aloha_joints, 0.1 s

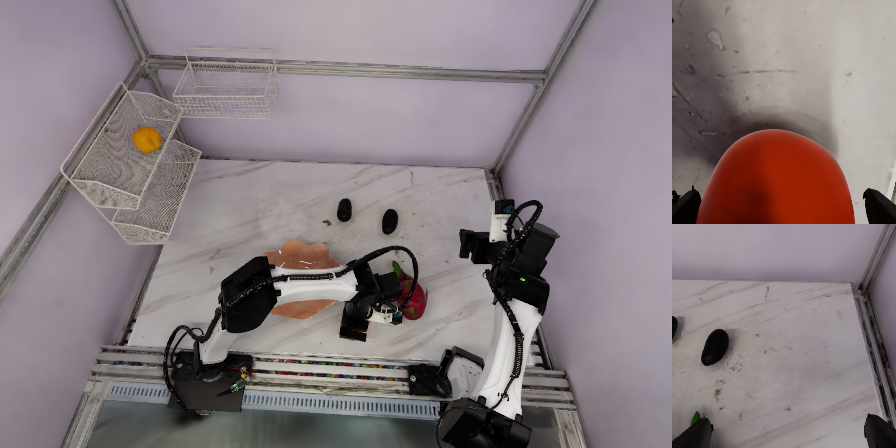R joints -24 50 55 -39 -24 -15, 286 -349 273, 85 7 -51, 8 -100 0, 88. L joints -70 119 91 -63 0 27, 135 -60 43, -1 2 -100, -99 12 1, 91. Camera -182 -20 975, 56 2 -83, 5 -100 1
[-1.224, 2.074, 1.592, -1.100, -0.001, 0.471, 0.99, -0.422, 0.874, 0.958, -0.674, -0.419, -0.264, 0.95]

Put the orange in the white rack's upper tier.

[-1.224, 2.083, 1.557, -1.038, -0.004, 0.453, 1.00, -0.422, 0.874, 0.958, -0.674, -0.419, -0.264, 0.96]
